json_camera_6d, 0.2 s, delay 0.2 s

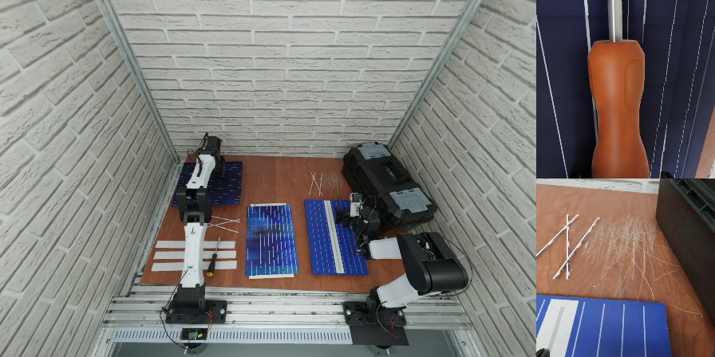R 348 127 932, 0 -46 89, 100 -8 -3, 94. L -245 -36 1098, -3 25 97, -6 -97 25, 47. Camera 878, 0 -64 -77
{"right": {"position": [0.348, 0.127, 0.932], "rotation": [-0.084, -0.884, -0.460, 0.996, -0.077, -0.035], "gripper": 0.094}, "left": {"position": [-0.245, -0.036, 1.098], "rotation": [-0.998, 0.052, -0.044, -0.061, -0.967, 0.248], "gripper": 0.047}}

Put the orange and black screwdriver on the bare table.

{"right": {"position": [0.348, 0.127, 0.932], "rotation": [-0.084, -0.884, -0.460, 0.996, -0.077, -0.035], "gripper": 0.094}, "left": {"position": [-0.246, -0.036, 1.100], "rotation": [-0.998, 0.050, -0.044, -0.059, -0.967, 0.248], "gripper": 0.043}}
